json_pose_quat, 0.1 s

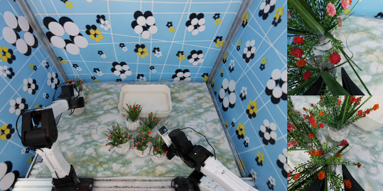R 179 -161 113, 50 39 -77, 62 -78 1, 34. L 478 385 84, 61 10 -79, 17 -99 0, 34. Camera -121 -57 882, 64 1 -77, 1 -100 -1
{"right": {"position": [0.179, -0.161, 0.113], "rotation": [0.108, -0.889, -0.311, -0.319], "gripper": 0.034}, "left": {"position": [0.478, 0.385, 0.084], "rotation": [0.027, -0.942, -0.078, -0.325], "gripper": 0.034}}

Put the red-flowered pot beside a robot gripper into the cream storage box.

{"right": {"gripper": 0.033}, "left": {"position": [0.479, 0.386, 0.083], "rotation": [0.026, -0.942, -0.077, -0.327], "gripper": 0.033}}
